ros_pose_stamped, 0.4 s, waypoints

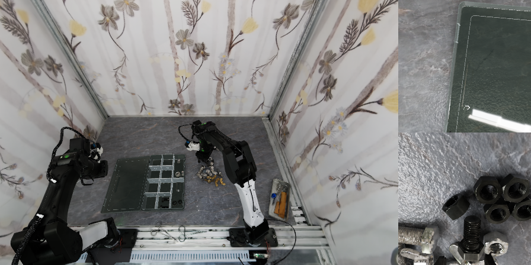R 376 -106 53, -2 -2 -100, 90 -44 -1, 28. L 238 365 162, 32 5 -95, 16 -99 0, 20. Camera -130 -74 887, 64 0 -77, -1 -100 0
right_pose: {position: {x: 0.3756, y: -0.1056, z: 0.0534}, orientation: {x: 0.849, y: 0.528, z: -0.012, w: 0.001}}
right_gripper: {position: 0.0277}
left_pose: {position: {x: 0.2384, y: 0.3650, z: 0.1620}, orientation: {x: -0.983, y: -0.079, z: -0.164, w: 0.013}}
left_gripper: {position: 0.0202}

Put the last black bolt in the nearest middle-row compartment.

right_pose: {position: {x: 0.3817, y: -0.1051, z: 0.0339}, orientation: {x: 0.857, y: 0.515, z: -0.008, w: 0.004}}
right_gripper: {position: 0.0288}
left_pose: {position: {x: 0.2384, y: 0.3651, z: 0.1618}, orientation: {x: -0.983, y: -0.079, z: -0.164, w: 0.013}}
left_gripper: {position: 0.0199}
